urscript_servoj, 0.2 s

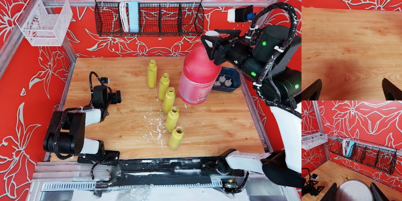R joints 33 72 109 -42 -3 0, 279 -111 539, 80 59 -10, 59 -81 -1, 47. L joints 0 78 20 25 -1 -5, 348 300 75, 84 0 -54, 5 -100 7, 95. Camera -165 44 871, 51 3 -86, 8 -100 1
servoj([0.5768, 1.2566, 1.8944, -0.7257, -0.0485, 0.0025]) # right
rq_move(130) # right
servoj([-0.0021, 1.3606, 0.3528, 0.4321, -0.0222, -0.0910]) # left
rq_move(0) # left

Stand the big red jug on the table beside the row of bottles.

servoj([0.5455, 1.1986, 1.7613, -0.5342, 0.1288, 0.0261]) # right
rq_move(247) # right
